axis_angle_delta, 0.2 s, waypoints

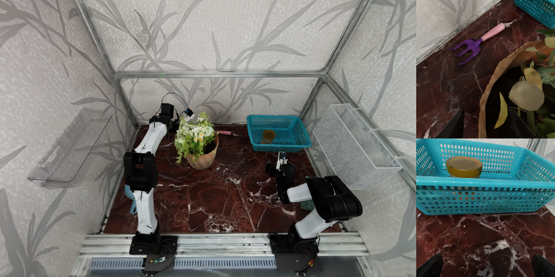R 375 -323 73, 91 -24 -34, -20 -97 13, 94. L 517 169 183, 43 -55 -72, -74 -67 6, 46. Camera -126 64 882, 64 0 -76, -1 -100 -1

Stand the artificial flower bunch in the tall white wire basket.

right position: 0.0 0.0 0.0
left position: -3.2 4.1 5.0; rotation: -0.18 -0.65 0.74 1.4; gripper: 4.6
